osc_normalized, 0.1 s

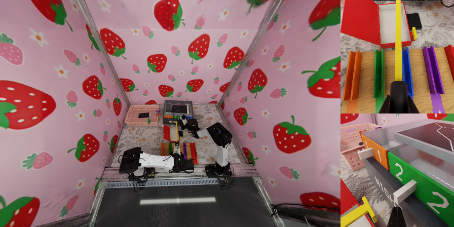R 431 -17 84, 66 70 -26, 72 -69 -4, 0. L 119 34 116, 69 -5 -72, -8 -100 -1, 20. Camera -119 87 893, 63 -2 -77, -3 -100 0

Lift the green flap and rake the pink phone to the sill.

[-0.006, 0.000, 0.018, 0.001, -0.005, 0.000, 1.00, 0.005, 0.000, 0.002, 0.000, 0.000, 0.000, 1.00]
